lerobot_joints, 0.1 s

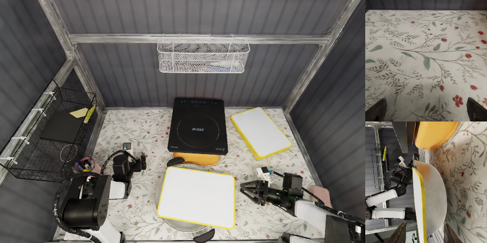R joints -13 75 15 3 -75 34, 220 -185 95, 34 92 -21, -9 -20 -98, 41. L joints 1 100 26 47 1 0, 404 311 46, 88 0 -47, 0 -100 1, 92. Camera -43 62 878, 62 0 -78, 0 -100 -1
{"right_j1.pos": -13.1, "right_j2.pos": 74.9, "right_j3.pos": 14.8, "right_j4.pos": 2.9, "right_j5.pos": -74.9, "right_j6.pos": 33.6, "right_grip.pos": 44, "left_j1.pos": 1.2, "left_j2.pos": 100.3, "left_j3.pos": 25.5, "left_j4.pos": 46.9, "left_j5.pos": 1.1, "left_j6.pos": -0.2, "left_grip.pos": 100}

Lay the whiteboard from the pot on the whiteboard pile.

{"right_j1.pos": -13.4, "right_j2.pos": 74.6, "right_j3.pos": 14.7, "right_j4.pos": 2.0, "right_j5.pos": -77.2, "right_j6.pos": 33.7, "right_grip.pos": 43, "left_j1.pos": 1.2, "left_j2.pos": 100.3, "left_j3.pos": 25.5, "left_j4.pos": 46.9, "left_j5.pos": 1.1, "left_j6.pos": -0.2, "left_grip.pos": 100}
